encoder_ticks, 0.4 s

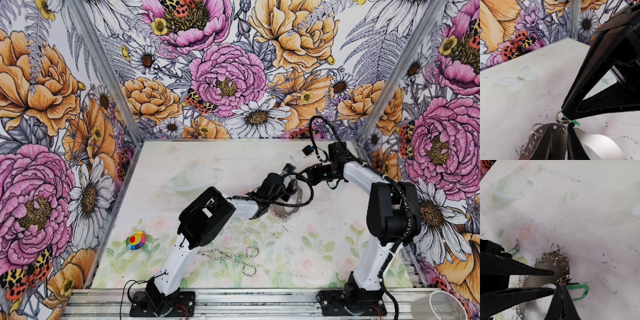R joints 0 110 76 -31 -43 -23, 430 -185 109, 31 69 -66, 63 -67 -39, 2. L joints -48 130 79 32 -3 -2, 421 -153 96, 67 -67 -32, -70 -71 0, 15. Camera -138 58 886, 65 0 -76, 0 -100 0
2052,3299,2916,1694,1553,1788,2,1502,3528,2951,2418,2018,2028,15

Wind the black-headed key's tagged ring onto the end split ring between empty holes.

2052,3299,2916,1694,1553,1788,0,1501,3536,2957,2413,2018,2027,16
